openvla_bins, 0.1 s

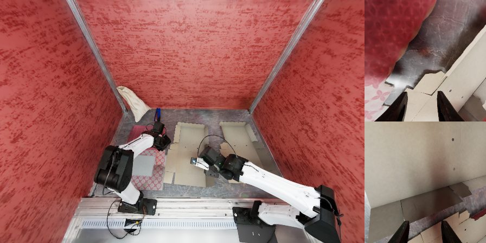R 141 238 668, -14 26 96, 22 -93 29, 40. L -101 160 837, 32 34 88, 71 -70 1, 38. Camera 800, 1 -63 -77

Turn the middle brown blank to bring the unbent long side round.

128 128 128 128 128 128 115 129 123 134 130 140 136 110
